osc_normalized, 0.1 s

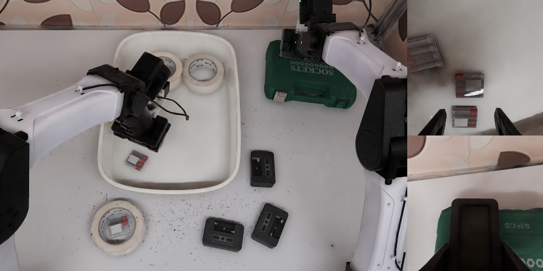R 591 -281 89, 63 -9 -77, -15 -99 0, 55. L 353 93 52, 14 -7 -99, -43 -90 0, 59. Camera 0 2 729, 47 -5 -88, -4 -100 4

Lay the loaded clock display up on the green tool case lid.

[0.000, 0.003, 0.000, 0.000, 0.000, 0.000, 0.35, 0.000, 0.000, 0.000, 0.000, 0.000, 0.000, -0.26]
